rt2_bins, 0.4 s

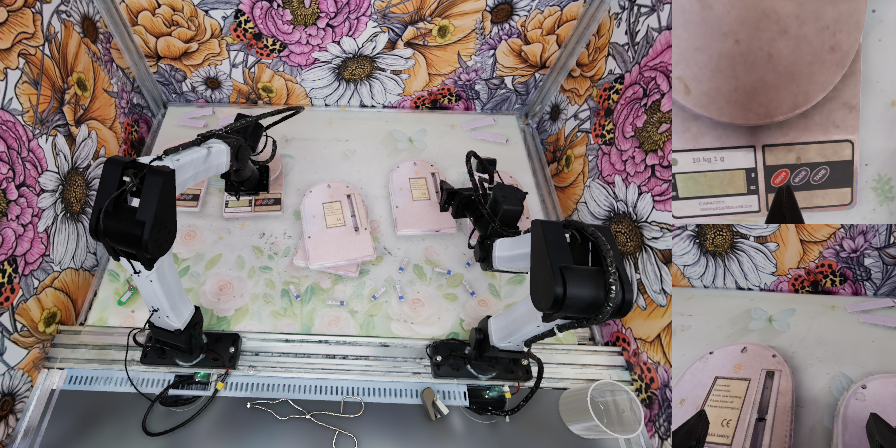R 388 -289 115, 94 18 -30, 18 -98 -5, 93. L 382 215 65, 28 -3 -96, 4 -100 4, 0. Camera -167 -12 842, 51 2 -86, 4 -100 0

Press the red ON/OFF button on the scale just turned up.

0 128 128 128 128 128 128 0 128 128 129 127 128 128 254
